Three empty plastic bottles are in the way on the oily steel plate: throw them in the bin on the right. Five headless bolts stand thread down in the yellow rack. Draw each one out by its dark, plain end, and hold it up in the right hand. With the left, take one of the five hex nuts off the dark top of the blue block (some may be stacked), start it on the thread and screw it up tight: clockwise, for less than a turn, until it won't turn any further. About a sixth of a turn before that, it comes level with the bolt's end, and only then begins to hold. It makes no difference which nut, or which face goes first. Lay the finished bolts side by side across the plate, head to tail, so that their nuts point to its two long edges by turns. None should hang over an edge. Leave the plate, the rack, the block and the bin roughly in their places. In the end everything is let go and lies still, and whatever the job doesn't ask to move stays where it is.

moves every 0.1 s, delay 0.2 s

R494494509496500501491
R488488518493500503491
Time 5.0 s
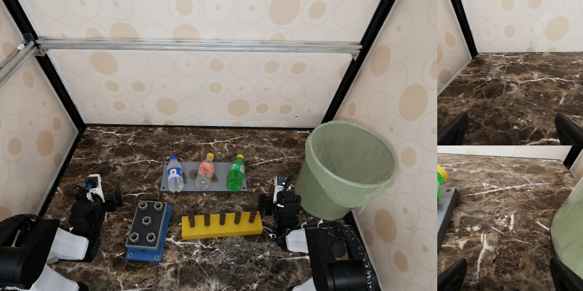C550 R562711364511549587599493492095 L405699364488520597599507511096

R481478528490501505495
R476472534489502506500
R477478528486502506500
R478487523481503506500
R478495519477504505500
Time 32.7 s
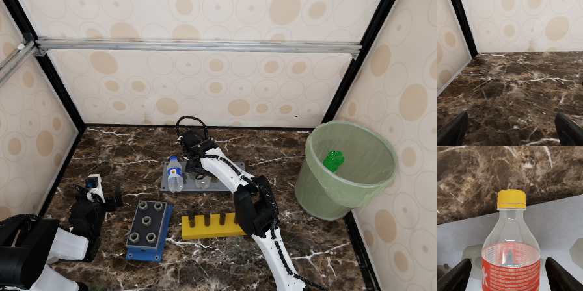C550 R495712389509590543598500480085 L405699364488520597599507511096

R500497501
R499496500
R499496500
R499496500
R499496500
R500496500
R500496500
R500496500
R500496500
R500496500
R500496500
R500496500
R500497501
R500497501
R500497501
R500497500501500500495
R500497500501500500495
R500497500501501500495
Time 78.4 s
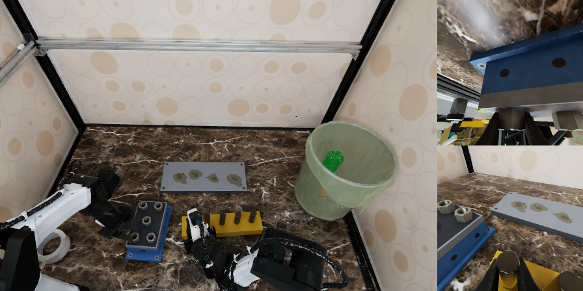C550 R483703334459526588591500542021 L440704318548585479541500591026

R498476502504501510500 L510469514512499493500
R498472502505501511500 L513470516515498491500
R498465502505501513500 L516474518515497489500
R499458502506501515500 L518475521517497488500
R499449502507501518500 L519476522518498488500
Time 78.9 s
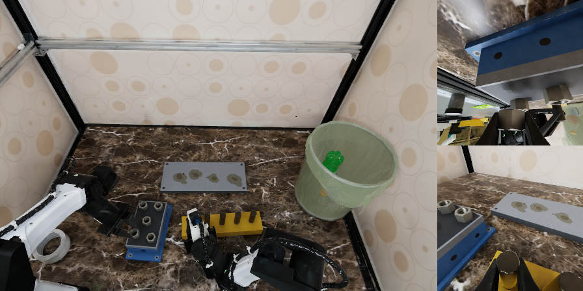C550 R483703334459526588591499543021 L442698319552584485539492592026

R500441502508502520500 L519477521518499488500
R501435504505501523500 L519478521517499487500
R502432507502501525500 L519478521518499487500
R503433513497500530500 L520477522518500486500
R503438517493499534500 L520475523519501486500
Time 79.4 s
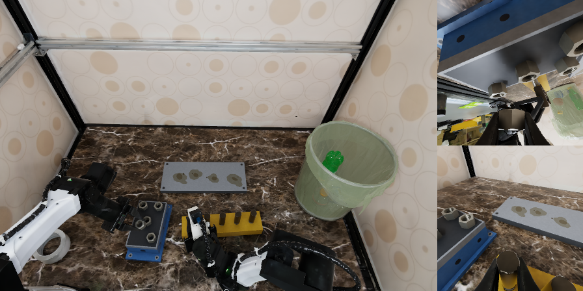C550 R484698334458524587590502543021 L447693324561579499535473590026

R501443520490498536500 L521473524520501485500
R499445519488497536500 L521472524520502485500
R496443517488496537500 L521471523521502485500
R495439517489495539500 L520469524521503485500
R495436518490495540500 L520469524522503485500
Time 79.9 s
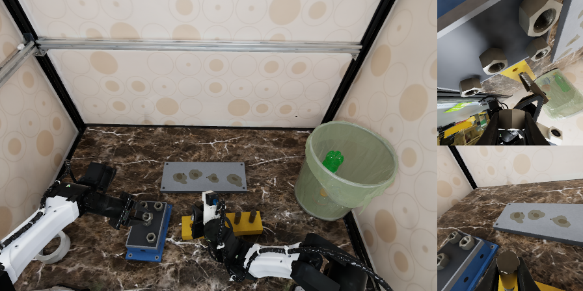C550 R489691341454528584588529538021 L452689329571569510530457585026

R496434519490495540500 L520467524522504485500
R496433519491495540500 L521466523523504485500
R495431519492495540500 L521464523523505485500
R495430520493495541500 L521463523524505485500
R495429521494495541500 L520462523524506484500
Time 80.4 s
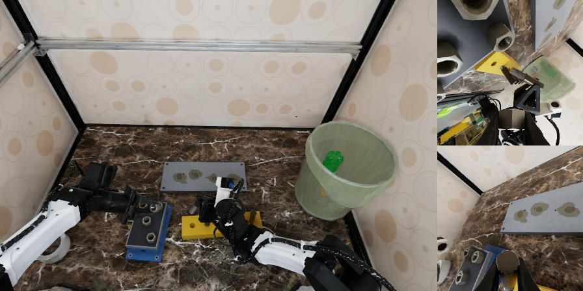C550 R492688348446534578575562525021 L458685335580557518524441577026

R495430522495494540500 L520463522524506485500
R494432522495494539500 L520463522524507485500
R494436523495493538500 L521464521524508485500
R494439522496493538500 L520463521524508486500
R495438523497493538500 L520462520524508486500
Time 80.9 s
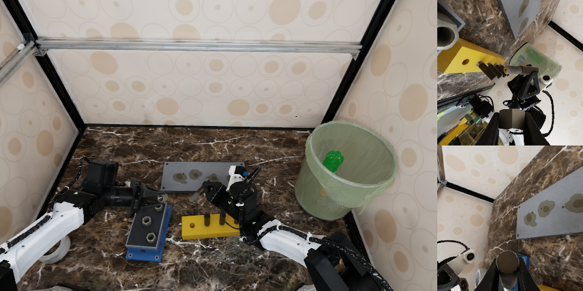C550 R496684357438531572550586506021 L464679341588542523518427566026

R495435523499493538500 L519460519525509486500
R494433524501493538500 L520461519525509486500
R495432524503494538500 L520461518525509487500
R493432517508494531500 L516464514522507489500
R492433513509494528500 L515464513521506491500
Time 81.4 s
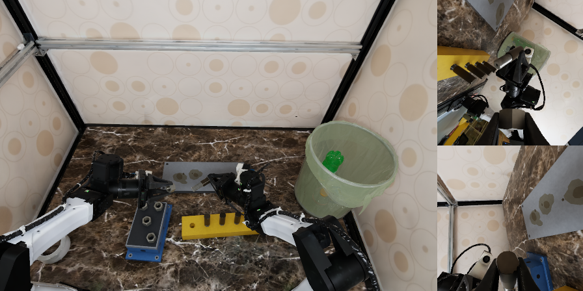C550 R499686365431528566521596481021 L470675347594527521511417554026

R491434510511493526500 L514464513520505492500
R492435511511494525500 L515466513519505492500
R494438511512494522500 L514466513518504493500
R492439507513495519500 L512466513518503494500
R489438503515494518500 L511466512517502494500
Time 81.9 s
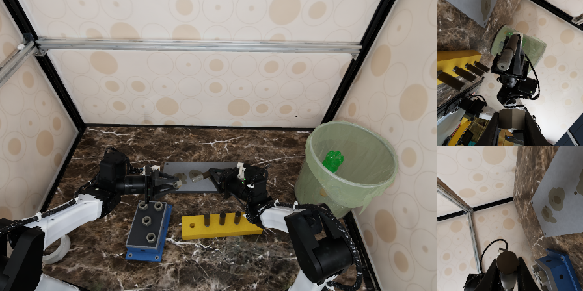C550 R499686370425521563502595470021 L474674350596520518509413548026

R486439500516494516500 L511468513516502494500
R486440500516494516500 L511470513515502495500
R487441500517495514500 L509470511515502495500
R488441500518495513500 L507469509515501496500
R490441500519496511500 L506469507515501496500
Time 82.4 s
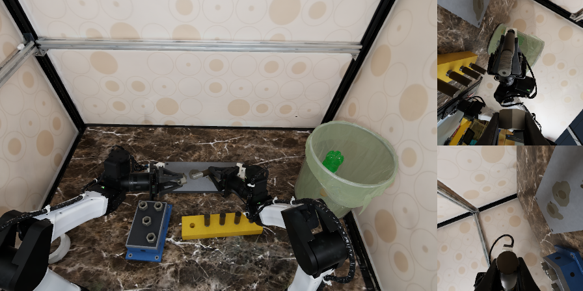C550 R498685371423517561492593464021 L477674353597517517507411546026

R491441500519496511500 L505470507514501496500
R492442500519497510500 L505470507514501496500
R492443500519497510500 L504471507514501496500
R493446500518497509500 L504474506513501496500
R496454499516498508500 L502481503510500497500
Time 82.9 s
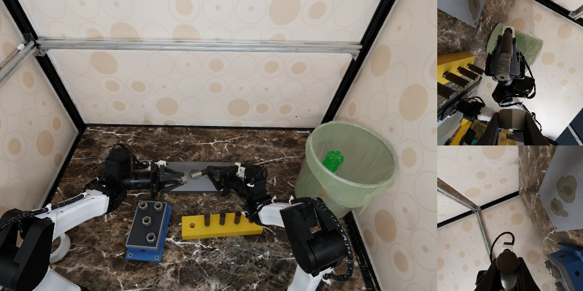C550 R497683371421514560490593465021 L478672354597516517507410543026

R500464499513499506500 L501489501507500498500
R502472498510500505500 L501494500504500499500
R502479499508501503500 L500496500
R502485500505501502500 L500498499
R502493501503501501500
